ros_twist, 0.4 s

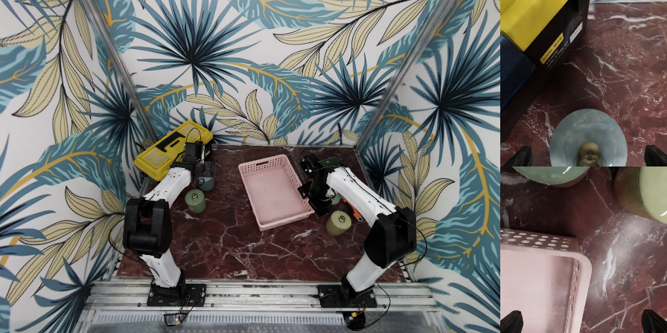R 290 -198 135, -2 -6 -100, -89 -45 4, 89. L 474 262 131, 63 -1 -78, -2 -100 -1, 89. Camera -97 59 880, 62 -1 -79, 0 -100 2

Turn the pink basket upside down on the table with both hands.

right_twist: {linear: {x: -0.004, y: 0.013, z: -0.002}, angular: {x: 0.01, y: -0.03, z: -0.07}}
right_gripper: {position: 0.089}
left_twist: {linear: {x: 0.000, y: 0.000, z: 0.000}, angular: {x: 0.00, y: 0.00, z: 0.00}}
left_gripper: {position: 0.089}
